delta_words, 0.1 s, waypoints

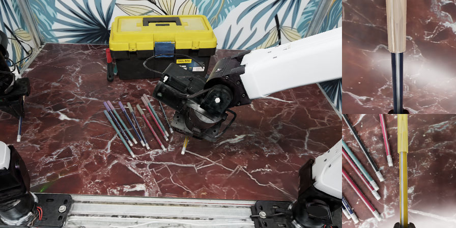R 62 443 397, -7 86 51, 94 23 -25, 6. L -394 465 457, -1 100 0, 94 1 34, 6. Camera 534, 2 70 71, 100 -3 0

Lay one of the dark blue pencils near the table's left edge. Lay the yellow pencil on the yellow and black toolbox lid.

R left 11 up 9 away 6 tipaway 2 ccw 7 tipleft 8 close 6 L left 47 down 30 near 1 tipnear 1 cw 6 close 6
